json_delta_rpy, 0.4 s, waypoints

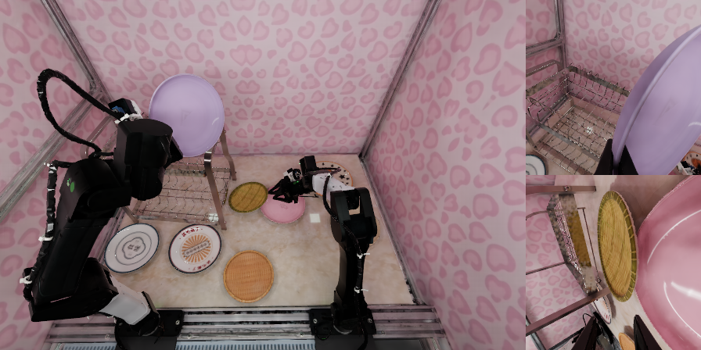R 434 -100 100, 11 83 -55, -18 -52 -83, 31. L 299 184 529, 94 23 -26, 29 -93 23, 6. Camera -122 -60 890, 64 0 -77, -1 -100 -1

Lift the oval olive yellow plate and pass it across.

{"right": {"position": {"x": 14.6, "y": -5.4, "z": -15.6}, "rotation": {"roll": -3.4, "pitch": -0.1, "yaw": -2.7}, "grip": 0.34}, "left": {"position": {"x": 32.3, "y": 47.6, "z": 26.4}, "rotation": {"roll": 7.2, "pitch": -3.0, "yaw": 6.5}, "grip": 0.00}}
